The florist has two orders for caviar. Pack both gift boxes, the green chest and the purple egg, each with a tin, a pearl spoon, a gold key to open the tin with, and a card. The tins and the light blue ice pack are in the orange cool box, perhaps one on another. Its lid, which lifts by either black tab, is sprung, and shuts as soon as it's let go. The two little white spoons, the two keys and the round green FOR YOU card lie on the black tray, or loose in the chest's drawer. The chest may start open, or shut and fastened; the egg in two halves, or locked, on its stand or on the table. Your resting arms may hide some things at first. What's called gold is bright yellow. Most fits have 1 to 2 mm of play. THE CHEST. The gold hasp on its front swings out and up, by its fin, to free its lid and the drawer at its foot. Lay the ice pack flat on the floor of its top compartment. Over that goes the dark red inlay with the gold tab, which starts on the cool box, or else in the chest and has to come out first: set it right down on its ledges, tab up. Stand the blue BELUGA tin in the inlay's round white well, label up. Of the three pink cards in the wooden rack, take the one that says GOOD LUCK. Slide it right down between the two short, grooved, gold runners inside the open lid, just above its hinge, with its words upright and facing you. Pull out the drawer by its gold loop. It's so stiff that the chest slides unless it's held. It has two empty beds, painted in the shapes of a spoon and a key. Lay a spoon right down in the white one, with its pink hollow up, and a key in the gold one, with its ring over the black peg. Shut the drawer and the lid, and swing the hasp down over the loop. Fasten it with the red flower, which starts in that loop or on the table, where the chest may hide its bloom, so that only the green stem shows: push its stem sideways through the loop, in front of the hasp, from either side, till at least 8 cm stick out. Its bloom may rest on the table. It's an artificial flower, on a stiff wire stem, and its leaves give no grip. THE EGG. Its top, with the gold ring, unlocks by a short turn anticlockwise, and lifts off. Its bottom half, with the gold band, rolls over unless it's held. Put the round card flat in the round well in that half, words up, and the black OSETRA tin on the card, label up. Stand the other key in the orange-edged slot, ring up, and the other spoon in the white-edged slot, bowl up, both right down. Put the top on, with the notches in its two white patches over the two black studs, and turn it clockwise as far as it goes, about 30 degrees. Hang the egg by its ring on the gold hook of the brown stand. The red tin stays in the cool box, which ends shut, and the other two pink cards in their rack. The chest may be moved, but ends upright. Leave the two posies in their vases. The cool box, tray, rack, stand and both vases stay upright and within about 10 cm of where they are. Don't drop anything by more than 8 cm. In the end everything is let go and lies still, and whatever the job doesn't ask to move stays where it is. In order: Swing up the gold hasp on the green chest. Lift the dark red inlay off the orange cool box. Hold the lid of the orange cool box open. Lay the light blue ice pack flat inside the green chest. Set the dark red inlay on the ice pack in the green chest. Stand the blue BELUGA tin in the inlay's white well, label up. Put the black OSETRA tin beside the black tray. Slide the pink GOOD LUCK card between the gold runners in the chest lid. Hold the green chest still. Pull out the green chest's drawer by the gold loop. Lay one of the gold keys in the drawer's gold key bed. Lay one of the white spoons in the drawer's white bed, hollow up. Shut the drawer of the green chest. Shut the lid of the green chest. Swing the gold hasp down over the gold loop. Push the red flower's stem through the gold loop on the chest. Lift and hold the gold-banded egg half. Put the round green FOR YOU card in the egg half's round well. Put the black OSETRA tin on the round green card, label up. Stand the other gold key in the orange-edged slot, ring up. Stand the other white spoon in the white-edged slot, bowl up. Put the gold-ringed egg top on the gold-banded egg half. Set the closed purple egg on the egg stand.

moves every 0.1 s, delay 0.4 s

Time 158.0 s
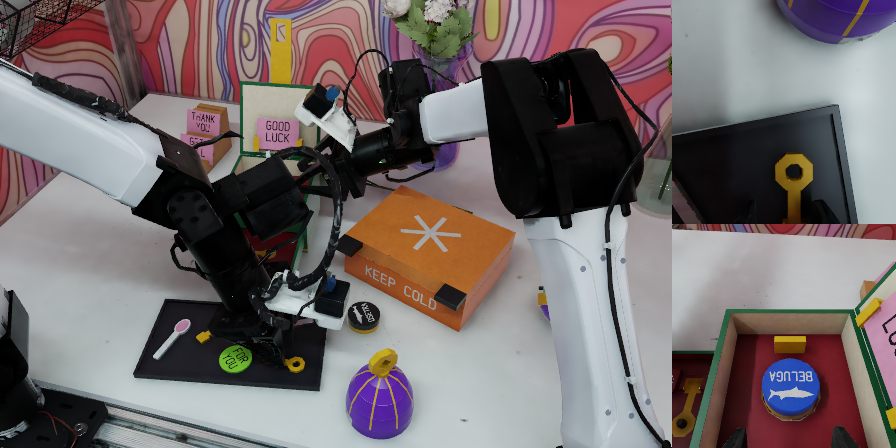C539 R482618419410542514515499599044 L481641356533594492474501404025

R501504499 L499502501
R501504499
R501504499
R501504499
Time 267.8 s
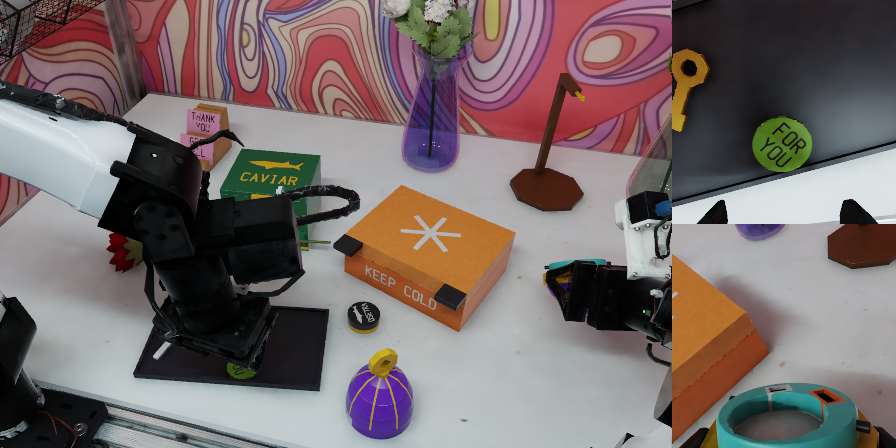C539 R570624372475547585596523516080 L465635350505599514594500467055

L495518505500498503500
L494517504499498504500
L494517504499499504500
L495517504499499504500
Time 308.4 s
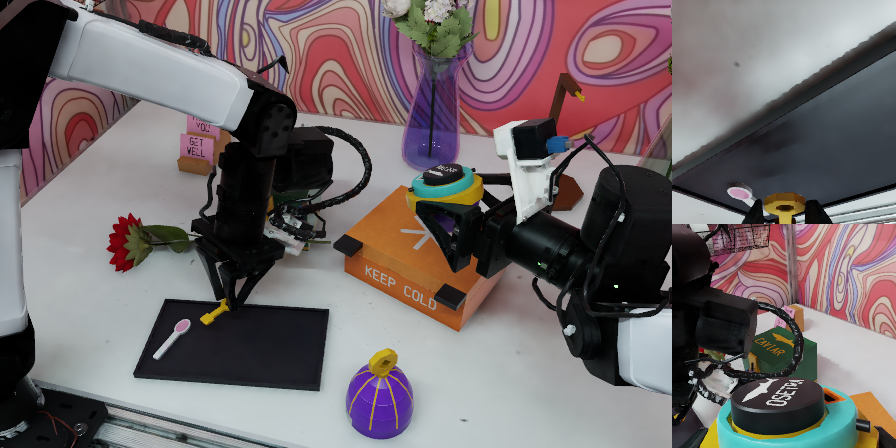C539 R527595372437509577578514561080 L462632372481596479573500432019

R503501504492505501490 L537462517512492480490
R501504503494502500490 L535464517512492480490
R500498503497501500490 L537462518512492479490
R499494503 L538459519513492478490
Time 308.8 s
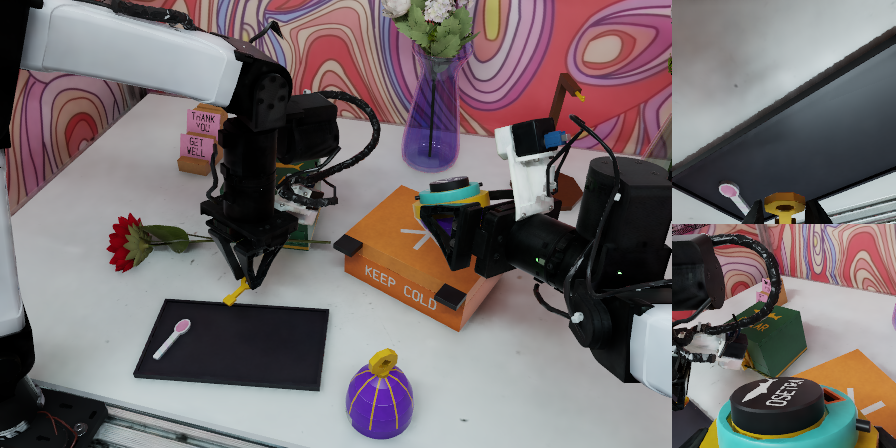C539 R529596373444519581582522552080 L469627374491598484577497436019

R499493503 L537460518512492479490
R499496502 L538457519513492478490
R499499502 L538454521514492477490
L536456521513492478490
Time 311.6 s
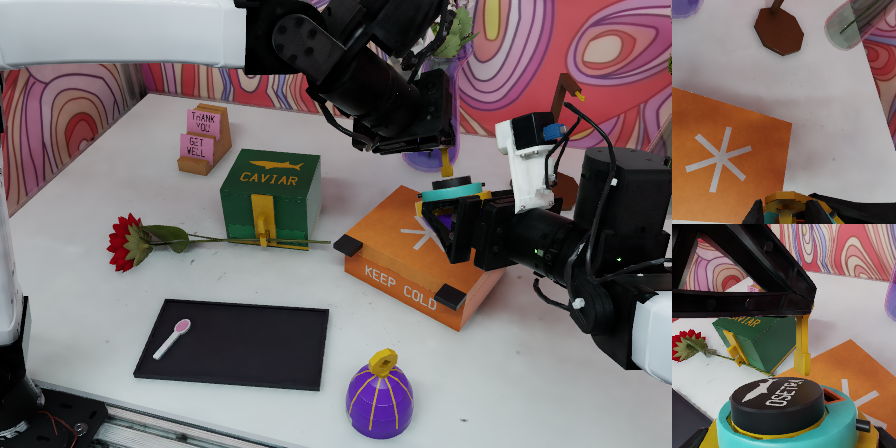C539 R529597374445523581583525549080 L525588387558568544581457460019

L507485504504499492490
L506484503503500493490
L506485503503500493490
L505485504503500493490
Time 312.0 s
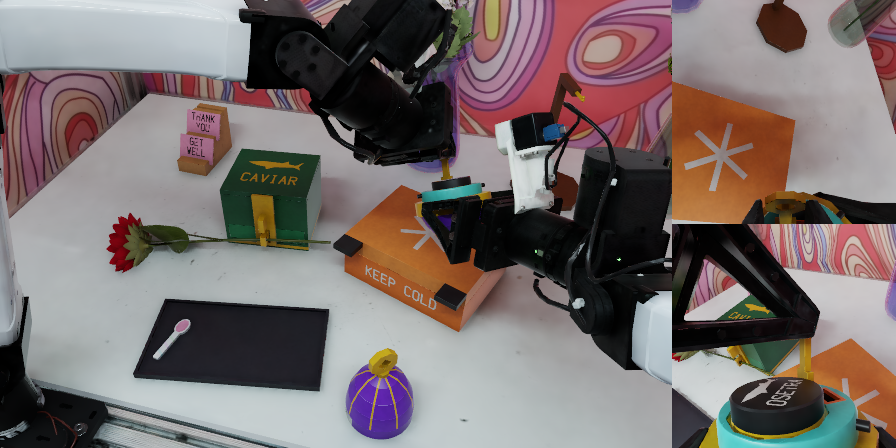C539 R529597374445523580583525549080 L525590386558568545581457460019

L505485503503500493490
L505485503503500494490
L503486503502500495490
L502487502502500496490
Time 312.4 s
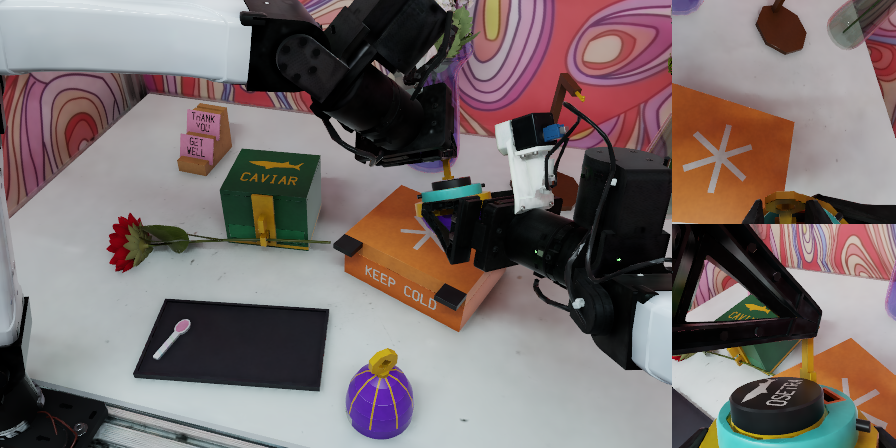C539 R529597374445523581583525549080 L526590386559567545581457460019

L500489502502500497490
R500502499 L499491501
R500502499 L498492501
R500502499 L498494501
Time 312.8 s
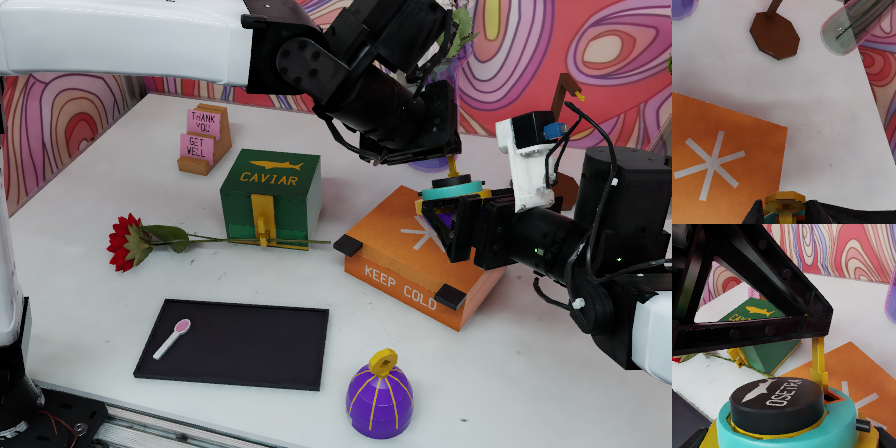C539 R529596374445522581583525550080 L527589387561565546579454459019

R500502499 L498496501
R500503500 L498498501
R500503500
R500503500
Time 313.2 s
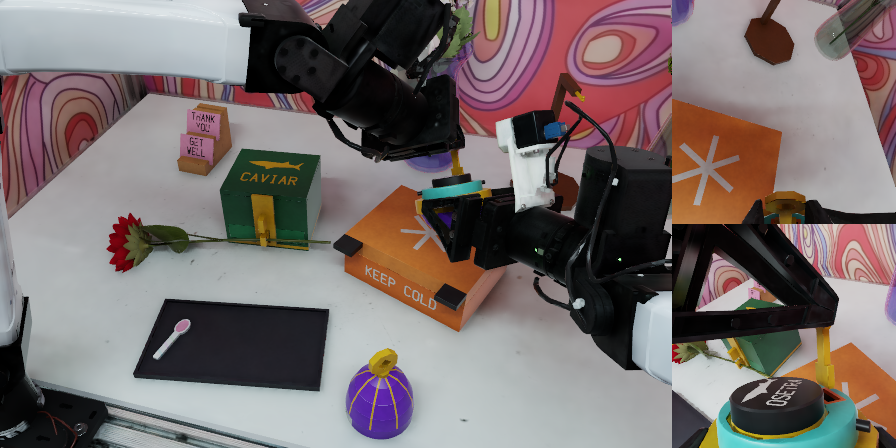C539 R529596374445522581583524550080 L527587387562563546578453459019

R500503500
R500503500
R500503500
R500502500
R500502500
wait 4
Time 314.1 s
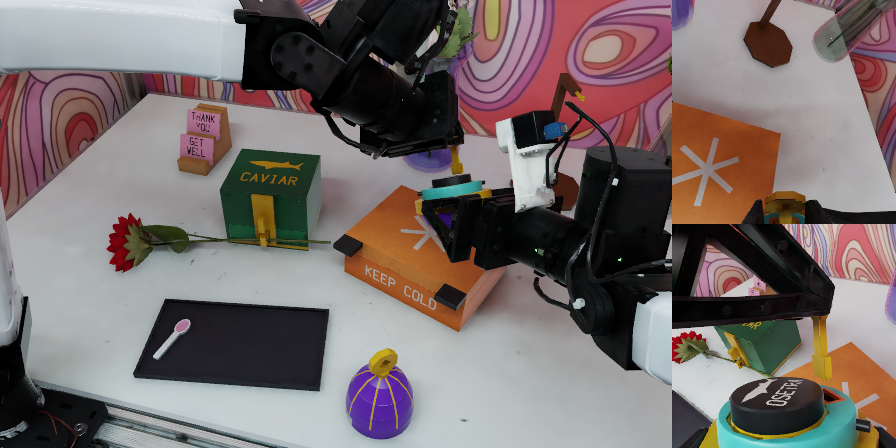C539 R529596374445522581583525550080 L527586387562563546578453458019

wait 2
L501502500500501499490
L502502501
L502504501501502498490
L503505500501503498490
L504504499501503498490
L505500499500502497490
L505497500500502497490
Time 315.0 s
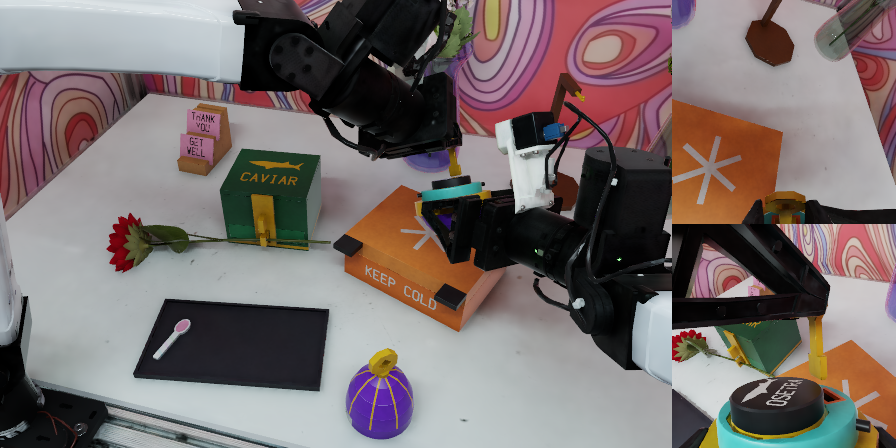C539 R529597374445523581583525550080 L526587387562563546578454458019

L505498499500502497490
L504499499500502497490
L504499499499502497490
L504499500
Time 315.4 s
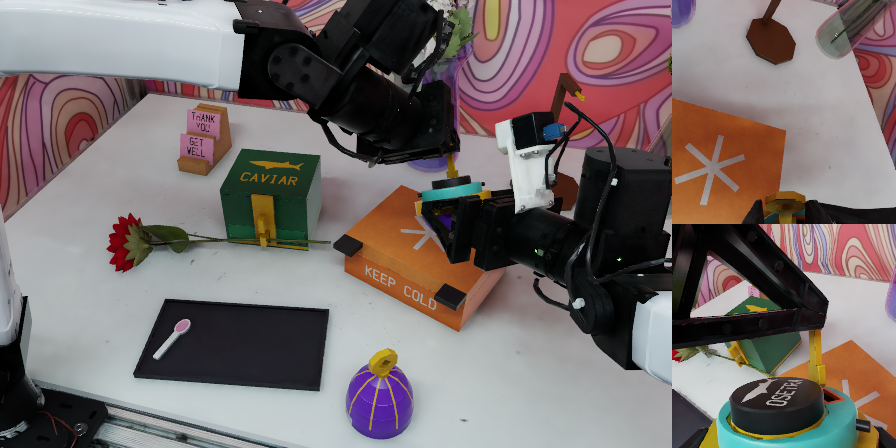C539 R529597374445523581583525549080 L526588387562563546578455457019

L503498500
L501499501
hold
L500500502
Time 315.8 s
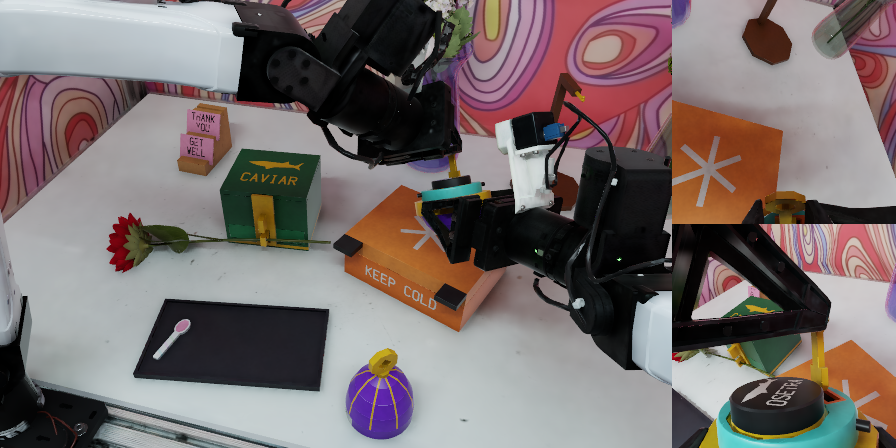C539 R529597374445523581583525549080 L527588386564562545577453456019

hold
hold
hold
hold
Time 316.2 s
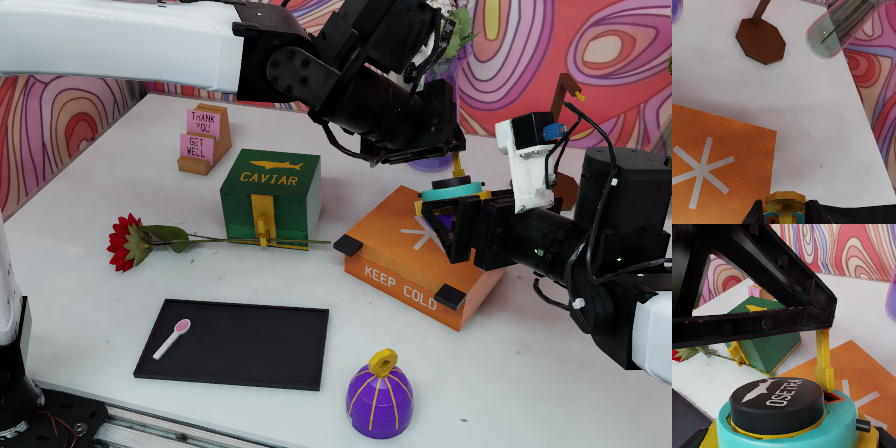C539 R529597374445523581583525549080 L528588386565561545576452455019

L500501500
L500502501
L501503499
L501505496
L502506496
L502507495
L502509494
L503511493
L502510495
L503509493
L503510492
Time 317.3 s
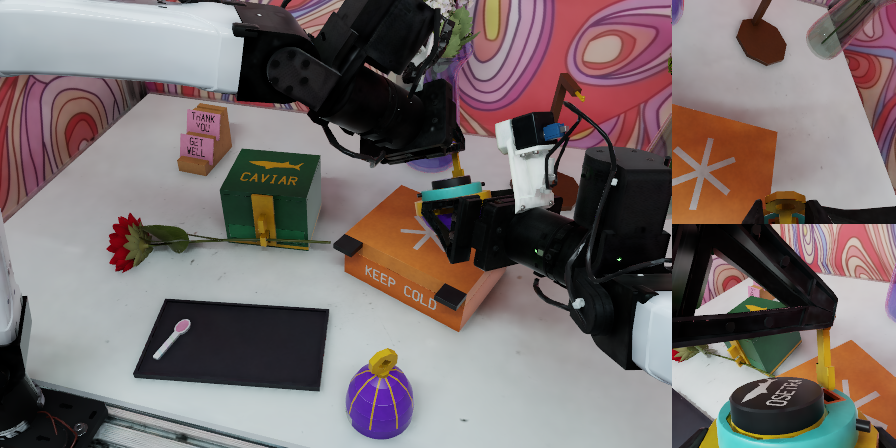C539 R529597374445523581583525549080 L527588387565561545576452456019

L503510493
L503510493
L503510493
L502511493
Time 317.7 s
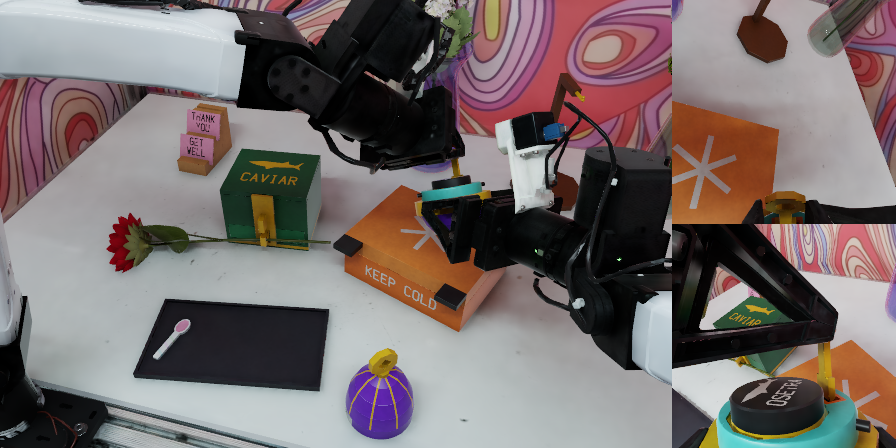C539 R529597374445523581583525549080 L528590385565562544576452455019

L502511494
L501508496
L501506497
L501506497
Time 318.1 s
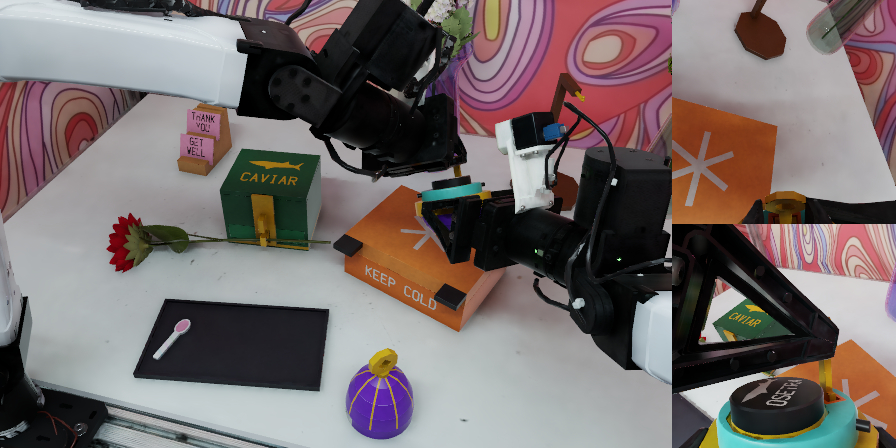C539 R529597374445523581583525549080 L528591384565561544575452455019

L501506497
L501506497
L501505497
L501505498
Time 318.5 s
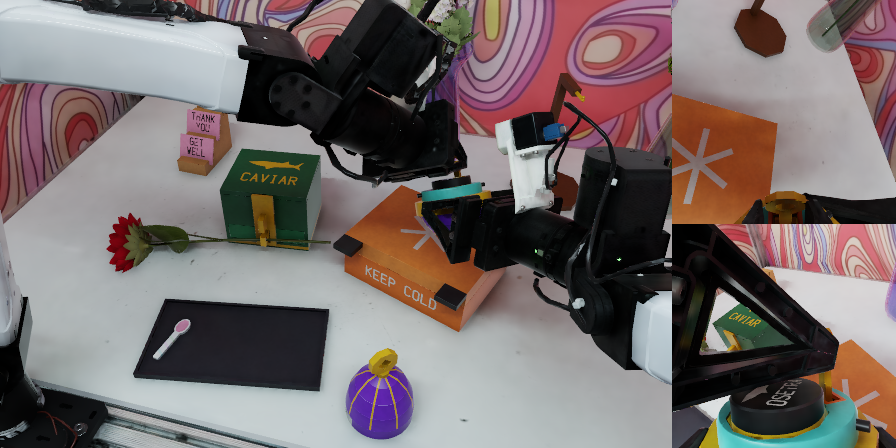C539 R529597374445523581583525549080 L528592384565561544575452455019

L501504499
L501504499
L501504499
L501504499
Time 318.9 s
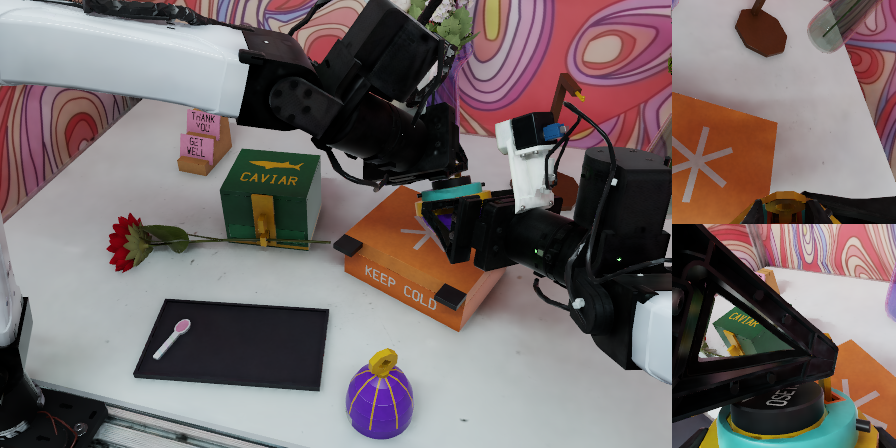C539 R529597374445523581583525549080 L528592383565561546576452456019

L501504499
L501504500
L501504500
L500503500
L500502500
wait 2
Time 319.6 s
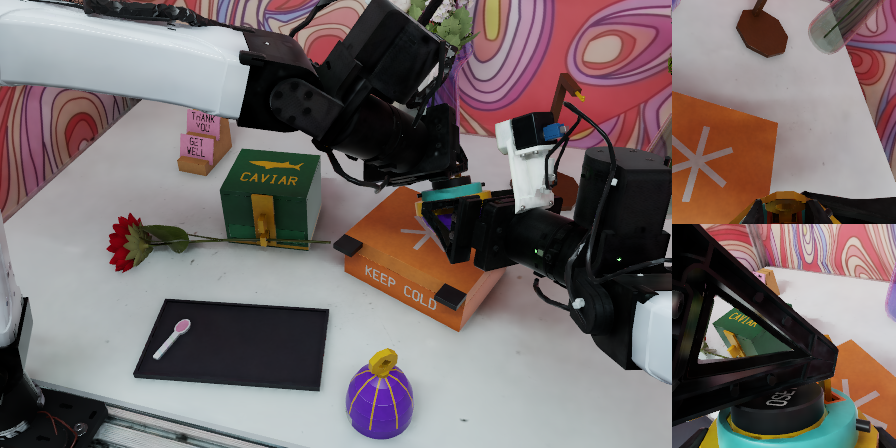C539 R529597374445523581583525549080 L528593383565561546576452456019

L500501500500501501514
L500501500500501501510
L500501500500501501508
hold
hold
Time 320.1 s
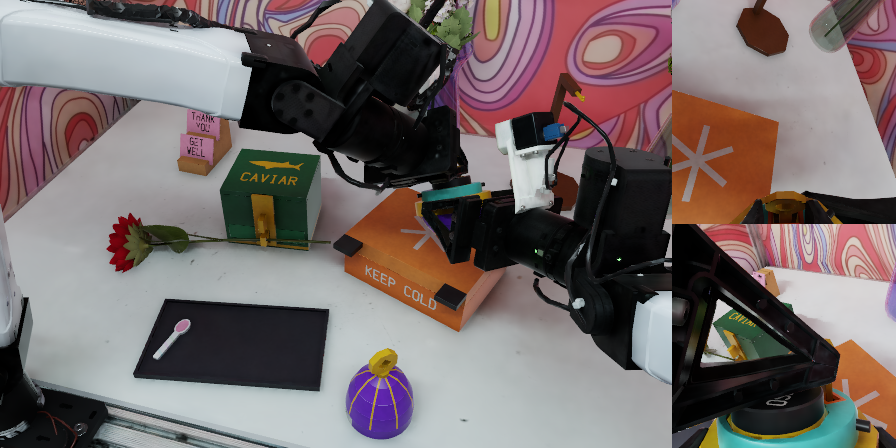C539 R529597374445523581583525549080 L528593383565561546576452456020

hold
hold
L499502499
L493491501
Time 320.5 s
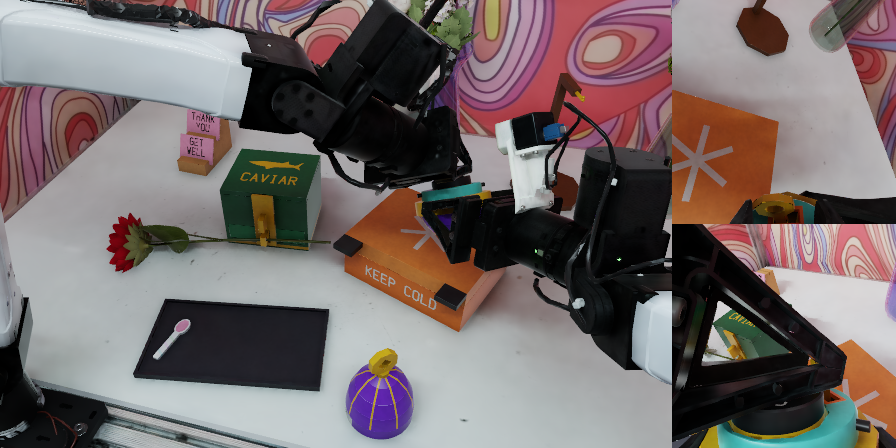C539 R529597374445523581583525549080 L528593383565561545576452456029

L486481504
L479472502499500502500
L474462501
L465469498496501503505
L459481496493501505505
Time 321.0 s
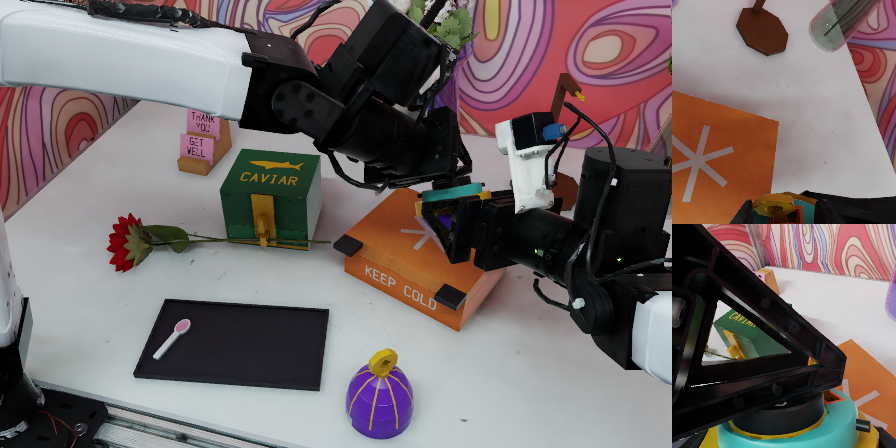C539 R529597374445523580583525549080 L528594383564563544577454455029

L458494496491502508500
L456507493489502511500
L454516491487503514500
L456516491488503513500
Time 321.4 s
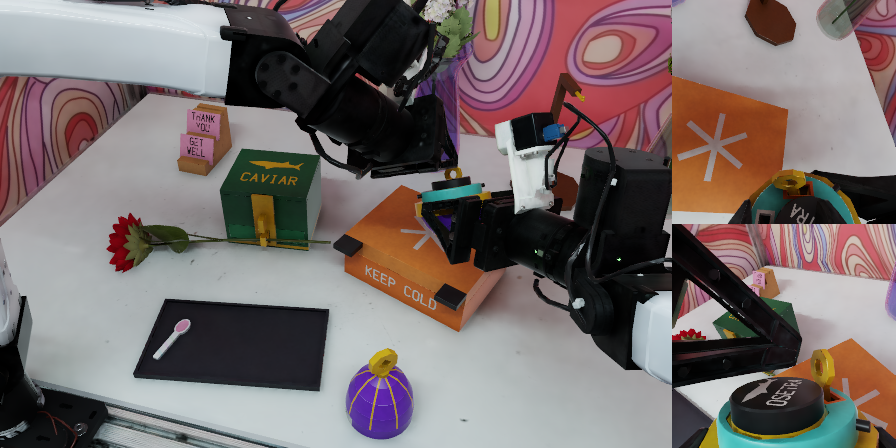C539 R529597374445523580583525549080 L521589382562568541578456456033

L454515490488503513500
L452515489488503513500
L455513489489503512500
L455513489488503512500
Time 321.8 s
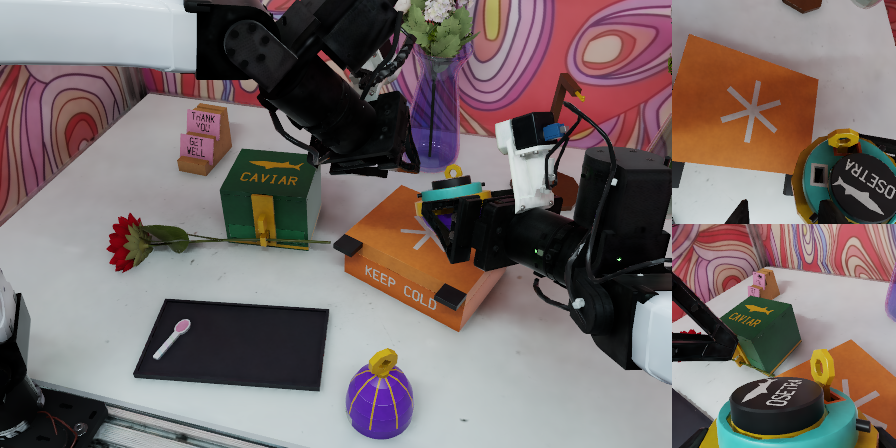C539 R529597374445523581583525549080 L510594381553579531582461459033

L454514489488503513500
L456513489488503512500
L454514488488503513500
L453514487488504513500
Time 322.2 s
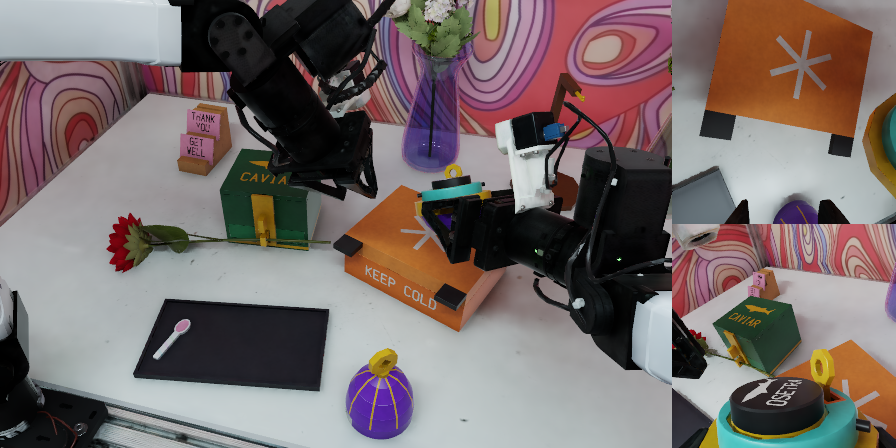C539 R529597374445523581583525549080 L499601379542589519586467460033

L456512488489504512500
L454513488488504513500
L453514487487504513500
L456513487488503513500
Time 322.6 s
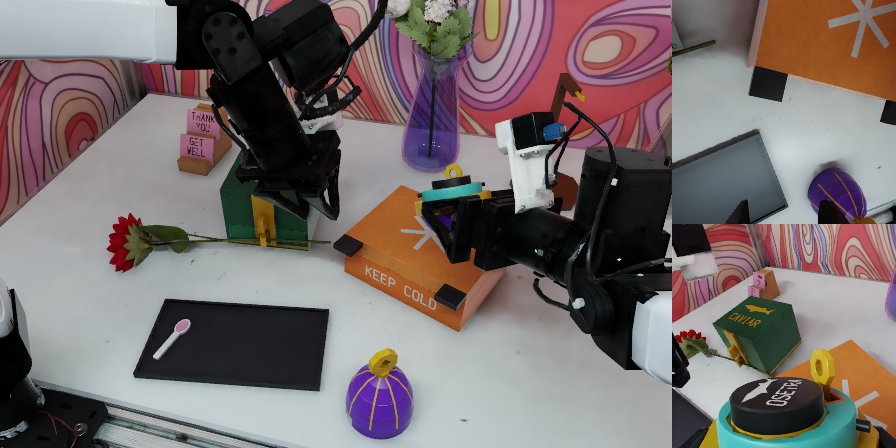C539 R529597374445523581583525549080 L485609377528596505589476462033

L454515486488503514500
L454516486487504515500
L456516487487503514500
L454518487486503515500
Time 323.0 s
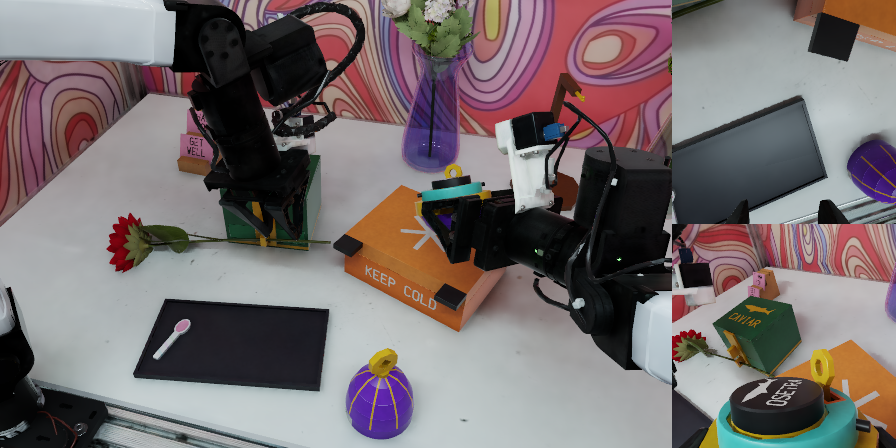C539 R529597374445523581583525549080 L475614376518598495590482461033

L455518486486503516500
L457518486487503516500
L467511488490502512500
L470508489491502510500
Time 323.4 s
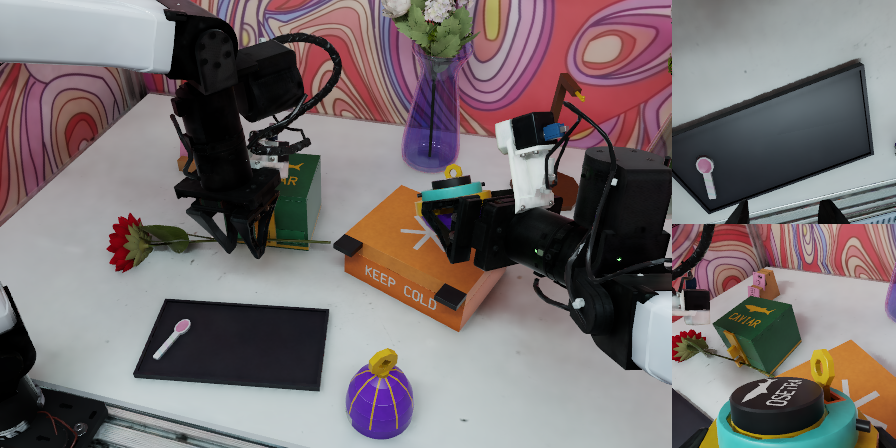C539 R529597374445523581583525549080 L463620374504598483591489460033

L472506490492501510500
L472506490492501510500
L473506490492501510500
L475503491493501510500
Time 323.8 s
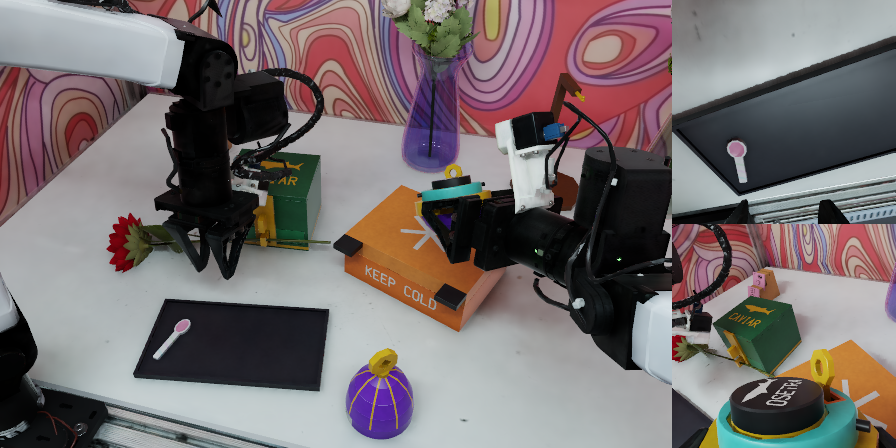C539 R529597374445523581583525549080 L456624372496597475591493458033

L476502491494500509500
L477502491494500509500
L477502491494500509500
L477501491494500509500
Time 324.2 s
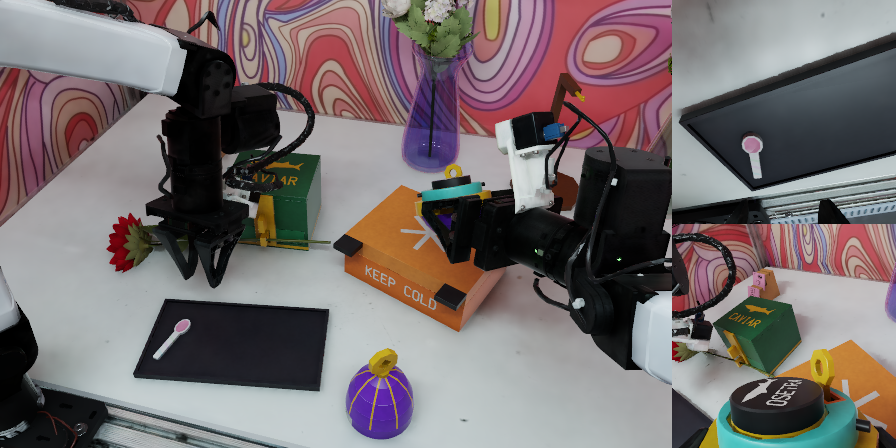C539 R529597374445523581583525549080 L452627371491595470590495458033

L479500491495500509500
L481498491496500508500
L484497492496499507500
L485497492496499507500
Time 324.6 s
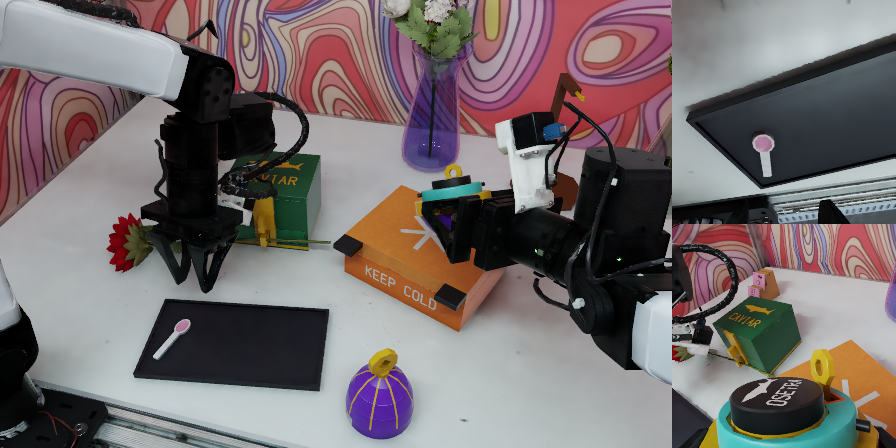C539 R529597374445523581583525549080 L450629371489594468590496457033

L485496492496499507500
L485496492496499507500
L487496493497499506500
L490497494498499504500
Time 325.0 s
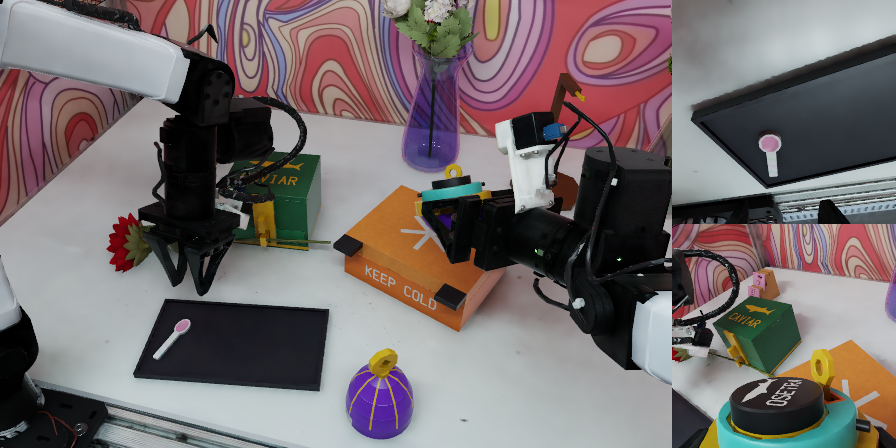C539 R529597374445523581583525549080 L449629371487593467590497456033

L494498496
L497498498
hold
L501498501
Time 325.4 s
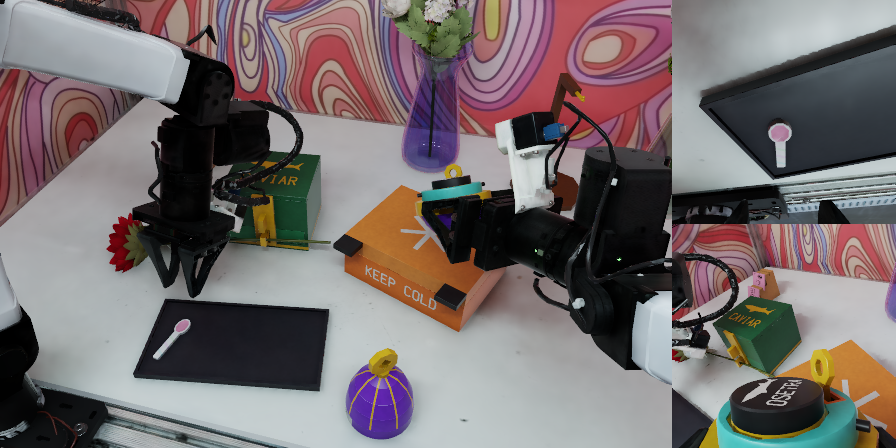C539 R529597374445523581583525549080 L445628369482592464590500457033

L502499501
L502499501
L502499501
L501499501
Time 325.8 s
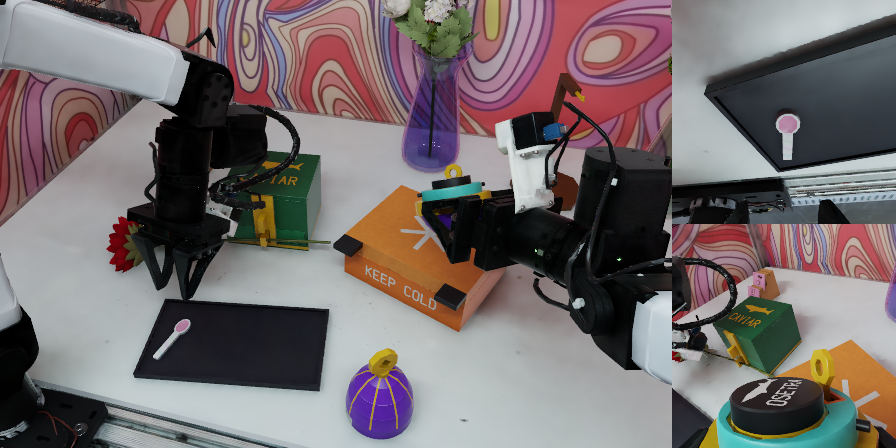C539 R529597374445523581583525549080 L445628369481591463590501457033

L502499501
hold
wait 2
L503512504
L505521506
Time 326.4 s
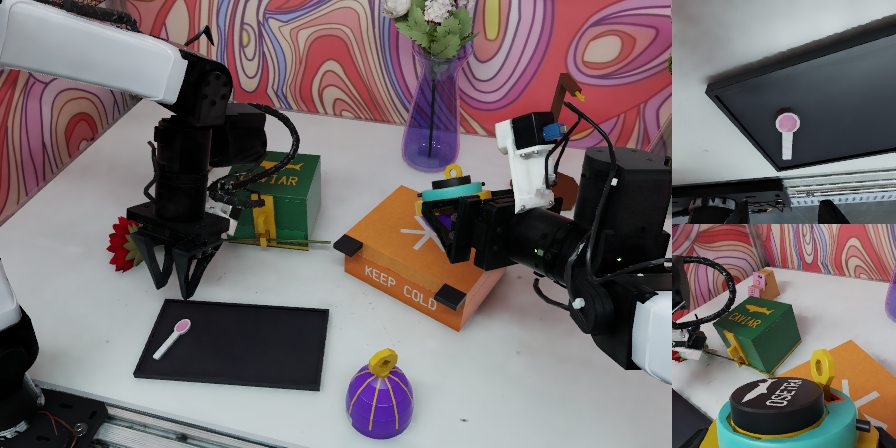C539 R529597374445523581583525549080 L445628369482591464590501457033

L506526506
L504527503
L502525500
L501521498
L502519498
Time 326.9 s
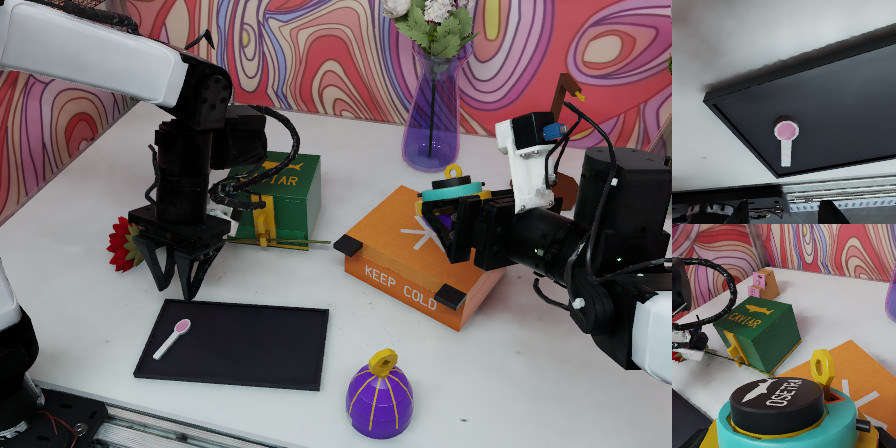C539 R529597374445523581583525549080 L445631369482592464590501457033

L502517498
L502515498
L501514497
L501514497
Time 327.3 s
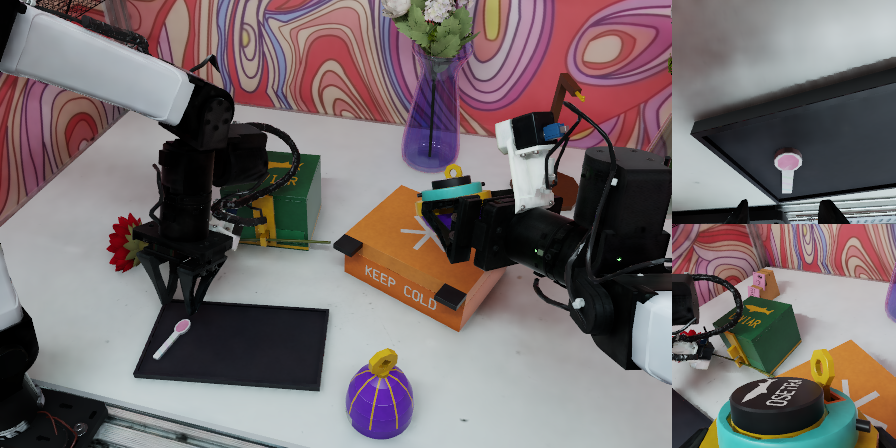C539 R529597374445523581583525549080 L445636369483592465591501458033

L500513497
L500512497
L500511496
L500510497
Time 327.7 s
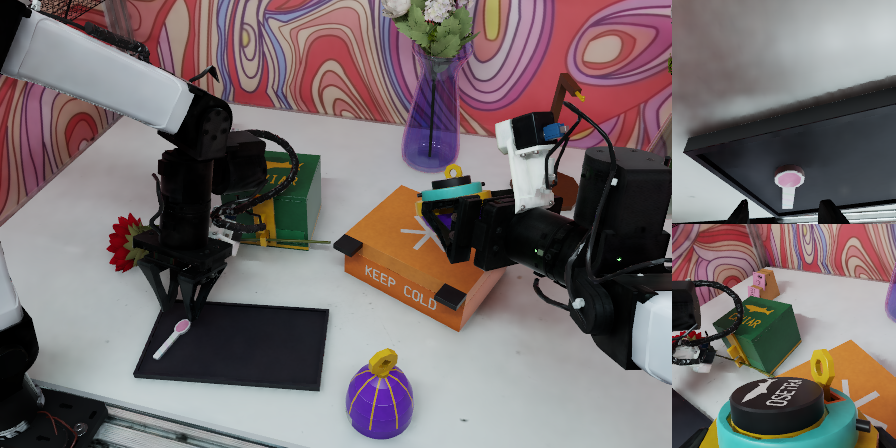C539 R529597374445523581583525549080 L445639368483592465591501458033

L501508497
L502507498
L501506498
L501506497
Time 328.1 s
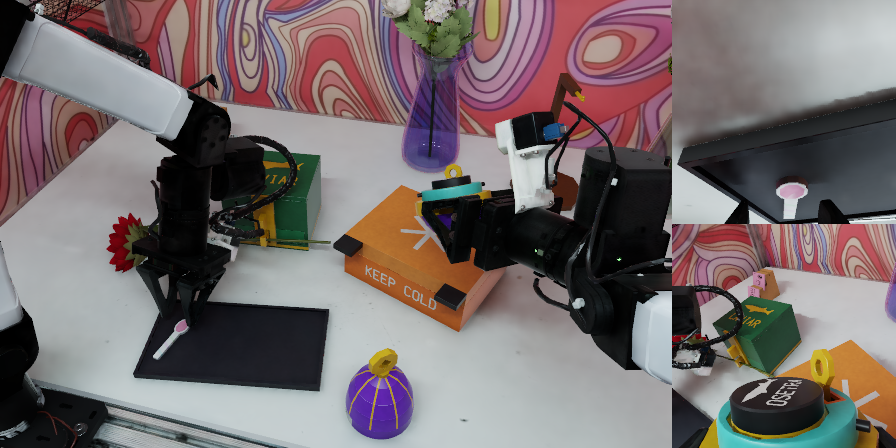C539 R529597374445523581583525549080 L444640368483592465591501458033

L501506497
L501505497
L501504498
hold
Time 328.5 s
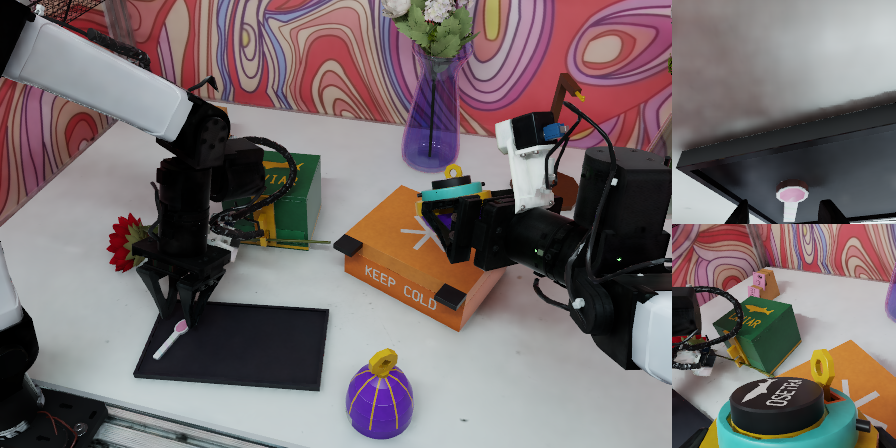C539 R529597374445523581583525549080 L444641368483592465591501459033

hold
hold
hold
L500500499499501500467
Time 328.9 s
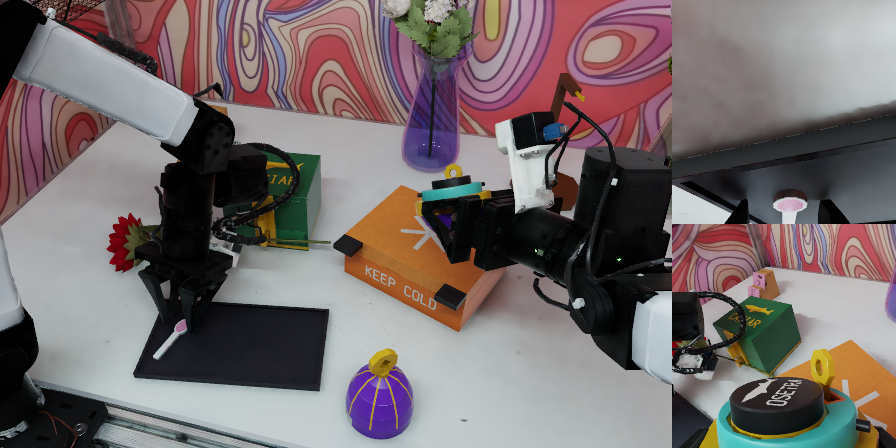C539 R529597374445523581583525549080 L444642368482592465591501458033

L500500499499501500467
L500500499499500500485
L500499500500500500485
L500499500500501500485
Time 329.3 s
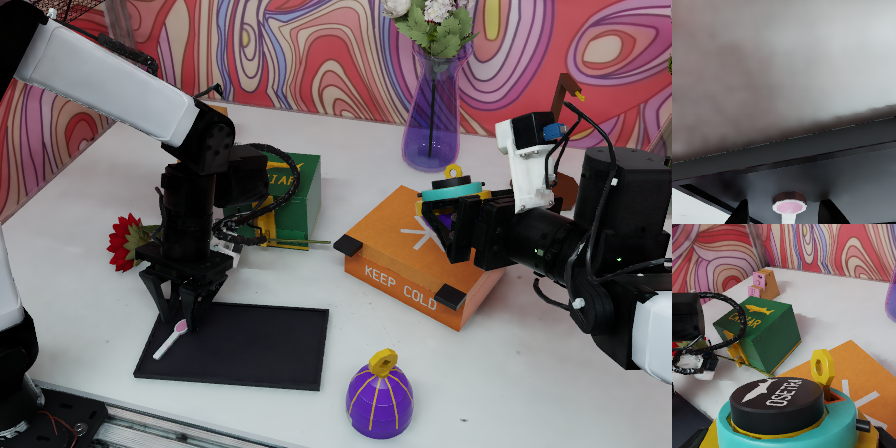C539 R529597374445523581583525549080 L444642368482592465591501458015

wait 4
R485498499501492502490 L499490499
R470497499503484504490 L498481498499500501490
R458496498504477505490 L499473499
R453494497505474506490 L501467501500500498490
R453490496507474506490 L505466505505502490490
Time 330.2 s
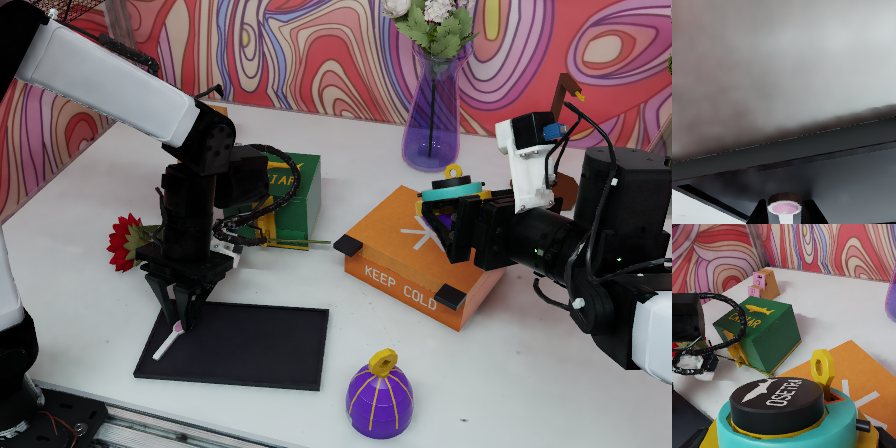C539 R528597374445523580583525550080 L444642367482592464590501457015

R453487496508473507490 L508467509510503484490
R454488495508473507490 L510468511513504479490
R454490495507473507490 L512470513513504477490
R455491493506473507490 L513473514513504477490
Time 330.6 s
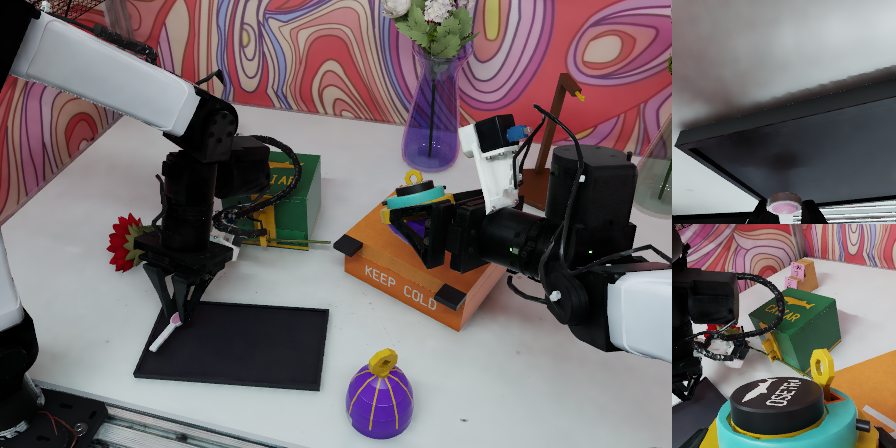C539 R515599375427520566569528567080 L445636367482591464590501457015

R455492493506473507490 L514475515514505476490
R456494493505474506490 L516474516515505476490
R457497492504474506490 L517472517516505474490
R471498492503482504490 L518471518517505474490
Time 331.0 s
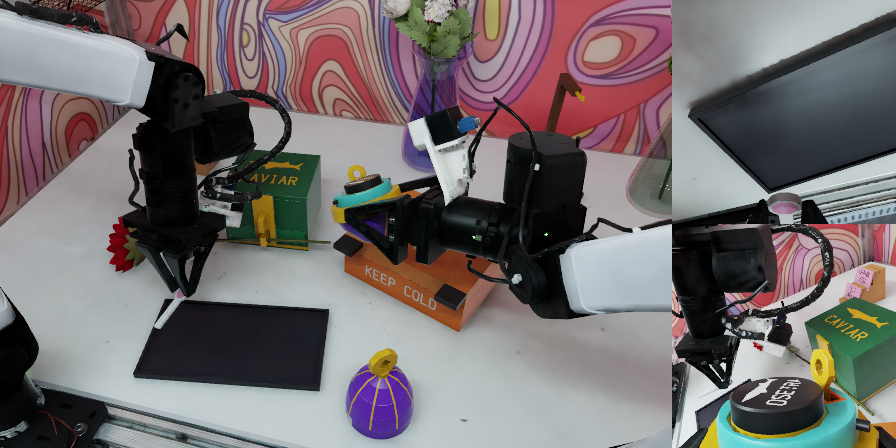C539 R501598376412513546547528583080 L448627370500597476587488452015

R486500492501489503490 L517470518517505474490
R497501492500494501490 L518469519517505474490
R499503495499496500490 L518467520517505473490
R500506496497498500490 L518466520518506473490
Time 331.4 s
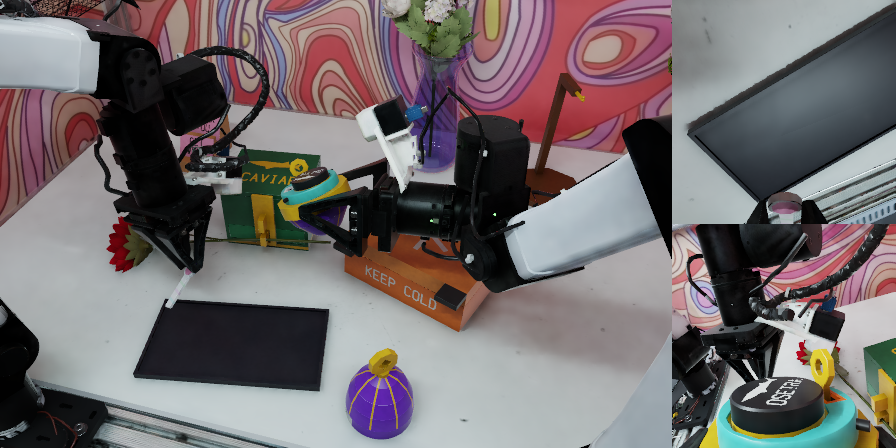C539 R487596376403506524524526593080 L452619373520597487581476446015

R500506497497499499490 L518464519519506472490
R500507498497499499490 L518462518520506472490
R500507498497499499490 L518461518520506472490
R500507499497500499490 L518459518521507472490
